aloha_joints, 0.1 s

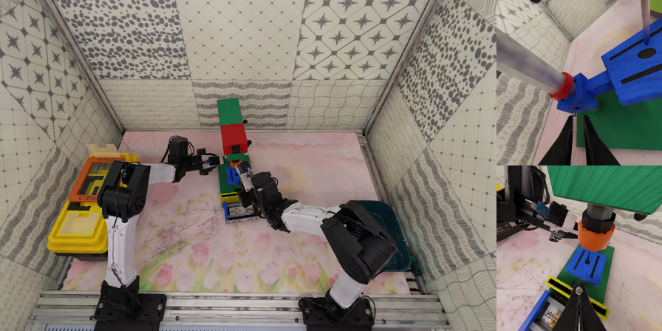R joints 39 97 47 24 4 0, 370 -14 131, 73 52 -45, 59 -81 2, 2. L joints -12 131 79 20 47 68, 514 73 79, 42 -84 -33, -76 -13 -64, 16. Camera -120 -50 883, 60 2 -80, 2 -100 0
[-0.206, 2.281, 1.381, 0.351, 0.828, 1.178, 0.17, 0.686, 1.691, 0.815, 0.426, 0.063, -0.004, 0.02]

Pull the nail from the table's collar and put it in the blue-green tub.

[-0.222, 2.297, 1.405, 0.371, 0.817, 1.149, 0.17, 0.611, 1.556, 0.759, 0.270, 0.010, -0.096, 0.00]
